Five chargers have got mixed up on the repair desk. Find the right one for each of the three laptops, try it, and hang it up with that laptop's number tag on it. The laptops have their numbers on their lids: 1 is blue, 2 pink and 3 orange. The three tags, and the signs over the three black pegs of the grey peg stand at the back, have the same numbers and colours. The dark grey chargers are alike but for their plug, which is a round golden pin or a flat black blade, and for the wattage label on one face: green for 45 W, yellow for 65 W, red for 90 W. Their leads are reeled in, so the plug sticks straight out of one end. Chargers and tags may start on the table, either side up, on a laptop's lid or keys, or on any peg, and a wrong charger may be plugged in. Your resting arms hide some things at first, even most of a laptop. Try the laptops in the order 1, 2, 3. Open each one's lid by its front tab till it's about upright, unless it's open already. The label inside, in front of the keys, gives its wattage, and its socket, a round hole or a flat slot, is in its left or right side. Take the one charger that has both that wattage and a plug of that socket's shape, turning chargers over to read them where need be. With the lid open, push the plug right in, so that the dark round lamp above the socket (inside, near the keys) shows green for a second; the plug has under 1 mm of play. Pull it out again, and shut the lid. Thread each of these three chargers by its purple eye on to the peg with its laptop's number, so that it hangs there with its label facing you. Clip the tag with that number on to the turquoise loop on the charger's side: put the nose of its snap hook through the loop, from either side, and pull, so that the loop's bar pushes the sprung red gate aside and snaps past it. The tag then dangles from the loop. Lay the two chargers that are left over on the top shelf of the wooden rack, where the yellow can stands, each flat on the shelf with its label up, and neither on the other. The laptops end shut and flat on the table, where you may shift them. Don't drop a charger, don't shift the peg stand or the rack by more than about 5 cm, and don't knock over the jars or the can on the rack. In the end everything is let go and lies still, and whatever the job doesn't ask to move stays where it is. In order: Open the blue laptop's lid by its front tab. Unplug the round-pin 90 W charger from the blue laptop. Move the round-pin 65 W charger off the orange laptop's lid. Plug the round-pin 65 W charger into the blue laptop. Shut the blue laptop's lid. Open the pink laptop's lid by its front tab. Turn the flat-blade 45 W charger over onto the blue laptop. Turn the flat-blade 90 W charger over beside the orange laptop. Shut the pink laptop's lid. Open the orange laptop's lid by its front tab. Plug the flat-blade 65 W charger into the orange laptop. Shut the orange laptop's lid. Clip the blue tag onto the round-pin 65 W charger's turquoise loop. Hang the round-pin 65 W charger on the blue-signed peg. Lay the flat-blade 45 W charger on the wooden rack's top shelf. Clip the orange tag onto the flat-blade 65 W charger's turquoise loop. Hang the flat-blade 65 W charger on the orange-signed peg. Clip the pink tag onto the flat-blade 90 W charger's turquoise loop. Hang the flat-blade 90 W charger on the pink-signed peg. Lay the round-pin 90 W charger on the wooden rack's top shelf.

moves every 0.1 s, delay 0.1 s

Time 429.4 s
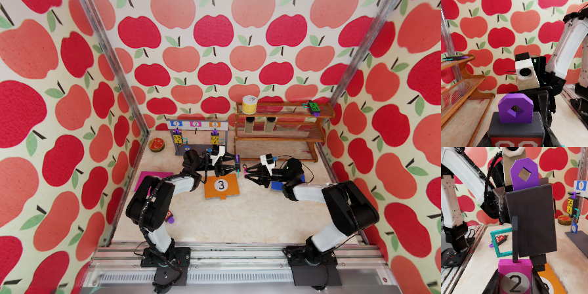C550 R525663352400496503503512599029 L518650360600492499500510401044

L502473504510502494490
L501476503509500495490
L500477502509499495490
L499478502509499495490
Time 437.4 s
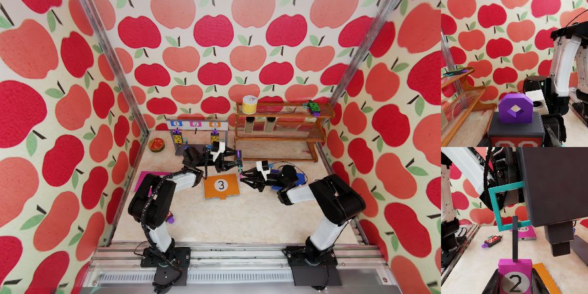C550 R521669352401493507507505600036 L518643362599487496499519402044

R496496499 L506503496497502500490
R495492498503498501500 L509504494496503501490
R495491499504499501500 L509504494496503501490
R506492498504499501500 L507505497496502501490
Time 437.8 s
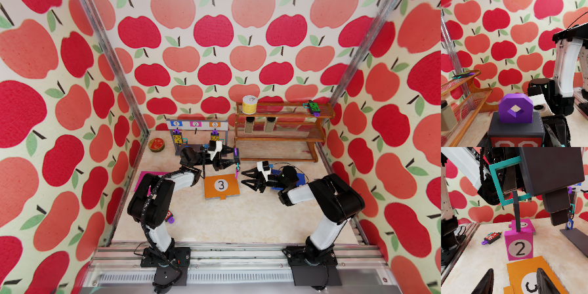C550 R522672353401494509508508599043 L517642362599486498501522402044

R514493497504499501500 L503505499496501501490
R520494496503499501500 L501505501496500501490
R517494496503500501500 L500504502497500501490
R515495494503499501500 L500504501
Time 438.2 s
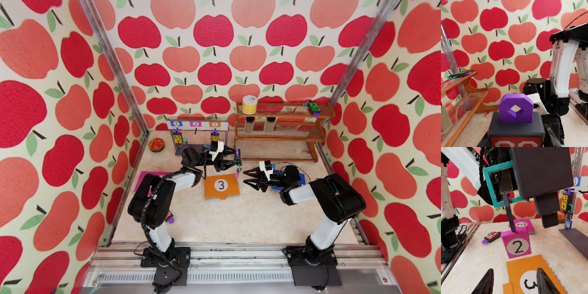C550 R526671353401494508508508599043 L518643362599486497499520402044

R513495493503499501500 L500503501
R515496494 L500502500
R514496494 L500502500
R512495494
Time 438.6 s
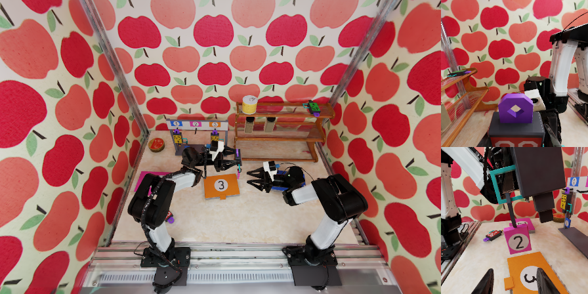C550 R530671352400494507507507599043 L518643362599487497499519402044

R511495494
R511495495
R510496495
R507496495
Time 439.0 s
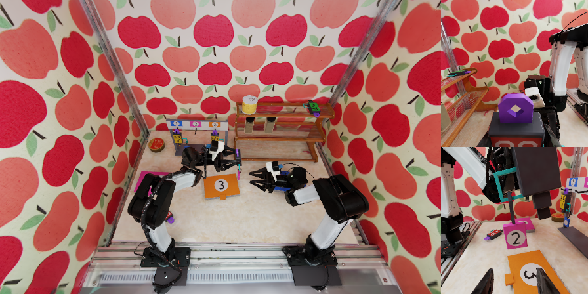C550 R532671352400494507507507600043 L518643362599487497499519402044

R504496495
R503496496
R503497497
R503497498
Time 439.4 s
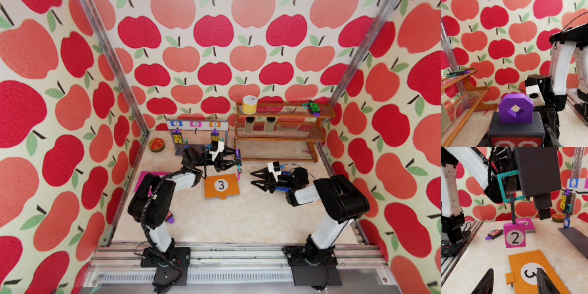C550 R533671351400494507506506600043 L518643362599487497499518402044

R502498499
hold
hold
hold
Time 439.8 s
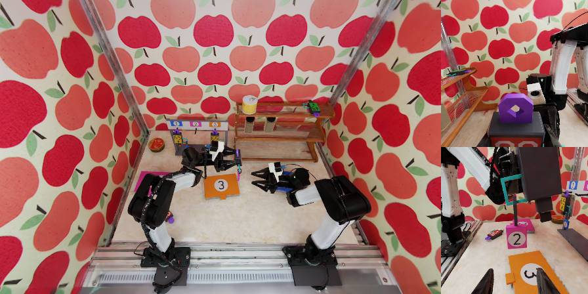C550 R534670351400493507506505600043 L518643362599487497499518402044

hold
hold
hold
hold
hold
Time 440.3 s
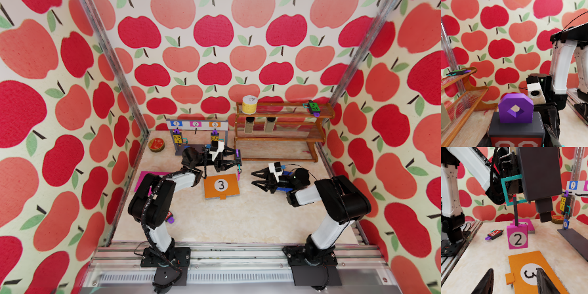C550 R534670351400493507506505600043 L518643362599487497499518402044

hold
R505502501498504499527 L495502504499496500490
R510504502497507498527 L490504509499492500490
R519507504495514495514 L483508514497484501490
R525511507493520493500 L476506520497478501490
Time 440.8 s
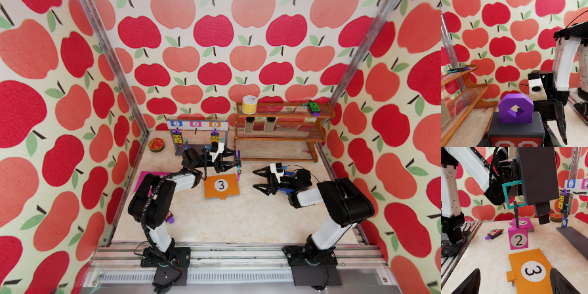C550 R536670350401494510510506599070 L517646362599488500502515401044

R529515509491524492500 L471503523498474501490
R530521511489525491500 L470500524499472500490
R531526513487526491500 L470503525499471501490
R532527512486526490500 L470505525498471501490
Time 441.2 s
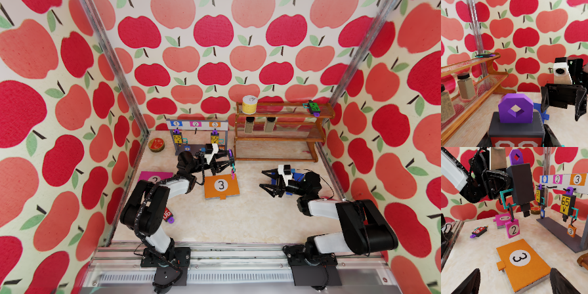C550 R545670351405500532532509594070 L509651368597490524525509404044

R532527511486526490500 L469504526498471501490
R533527510486526490500 L467503526498471501490
R534529509485526490500 L468503525499472501490
R535530508484526490500 L468502523499472502490
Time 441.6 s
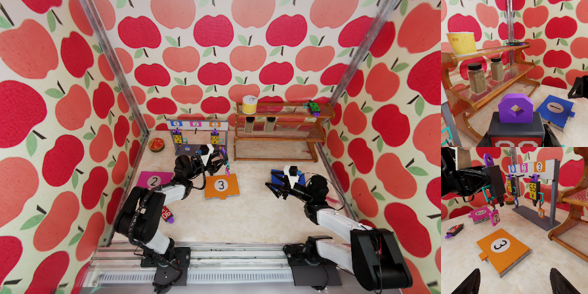C550 R556674353419512557558514580070 L500657375585496553553503415044

R535529507485526490500 L468501523499472502490
R536529506485526490500 L467500522499472502490
R537529506485526490500 L467500522500472501490
R538528505485526490500 L467501522499472501490
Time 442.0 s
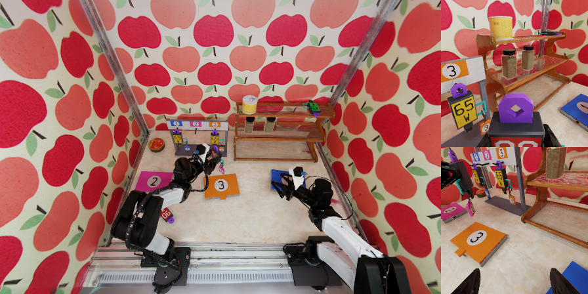C550 R564678355435523572576516564070 L492662381570502572572501430044

R537526505485526490500 L467500521499472501490
R537523504486526490500 L467499521499472501490
R538519505487526490500 L469500520499473501490
R538514506489526490500 L469501520499473502490
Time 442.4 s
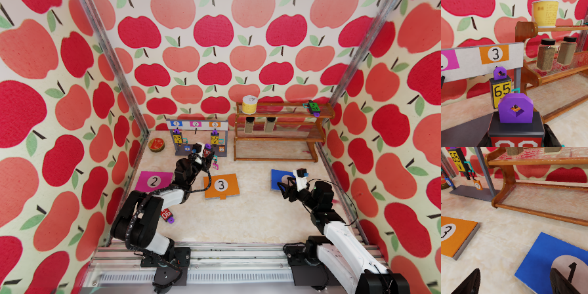C550 R576686356460540583592515537070 L481667387543509590590500456044

R538509507490526490500 L469503521499473501490
R538507507491526490500 L469502523499473501490
R538505506492526490500 L472497526500475500490
R537504506492526491500 L476490527502478500490
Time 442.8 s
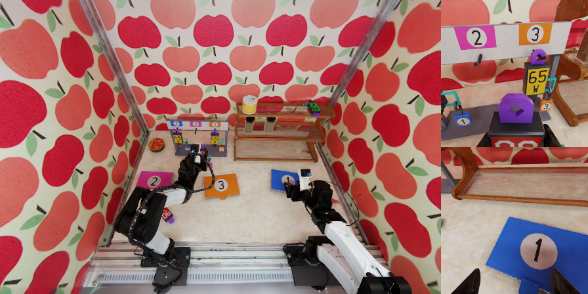C550 R586690357482550585598509516070 L472673391521516596598502478044

R527502505495520493500 L484484520504485498490
R521499505496515494500 L490483519504491498490
R517497505498512495500 L495483519505495497490
R514494506499510496500 L497483521505498497490
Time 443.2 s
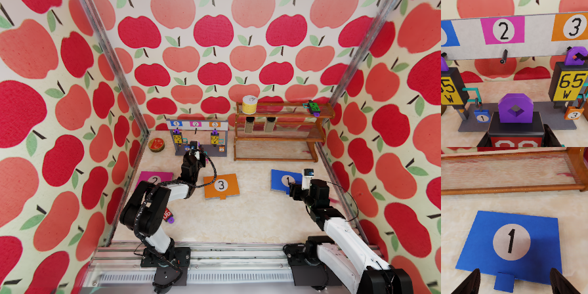C550 R594694357503558581600502495070 L467675397505518598600505494044

R509491507501507497500 L498483519505499497490
R504490506502504498500 L496482517505500497490
R501490506 L496481514506500497490
R500490506 L497481514506501497490
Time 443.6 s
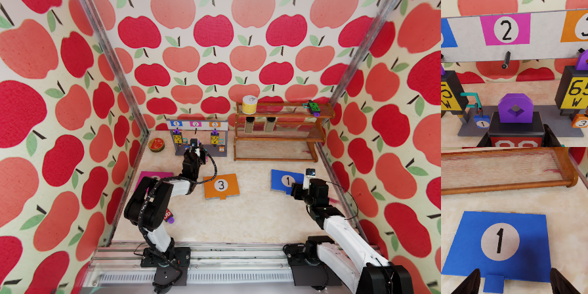C550 R597695357508559580599501489070 L466676400503519598600505496044

R499490506 L498482513506501497490
R499490506 L498480514506502497490
R499491506 L499479513506502496490
R499495504 L500479513507503497490
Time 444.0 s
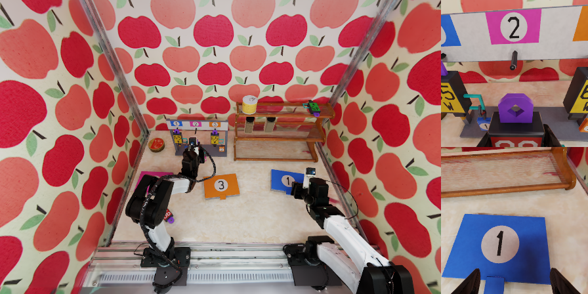C550 R597693358509558581599500489070 L464676402501519598600505498044

R500498502 L502480510506503497490
L503481509506503497490
L504479507506503497490
L504478507506503497490
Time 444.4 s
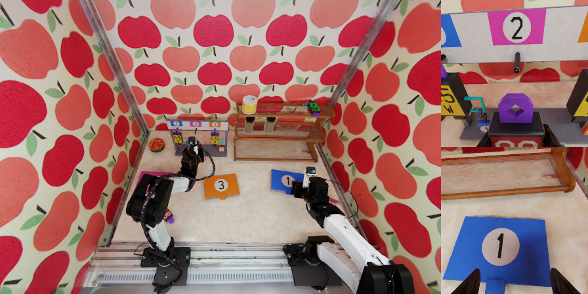C550 R597692358509558581599500489070 L463677403501519598600505498044

L503479507506502497490
L503479507506502497490
L502481506506502497490
L501487503504501498490
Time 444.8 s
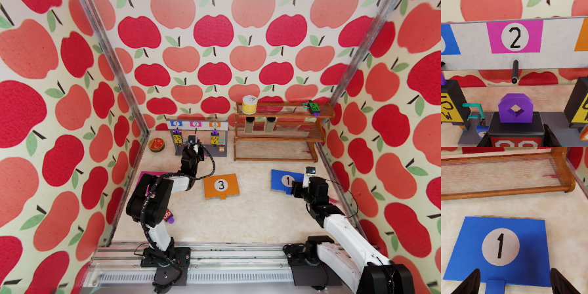C550 R597692358509557581599500489070 L464673405503517599600504496044

L501491501503501498490
L501493500
L501494500
L500494500
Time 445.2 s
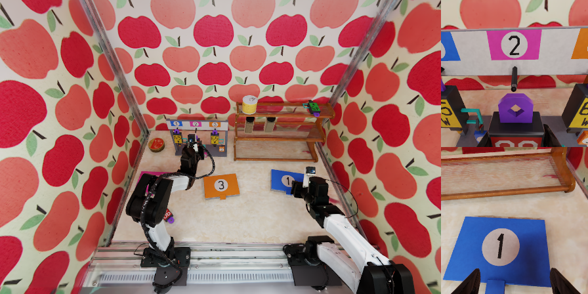C550 R597692358509557581599500489070 L464673405504516599600502496044

L499495500
L499497500
L499498500
L500498500
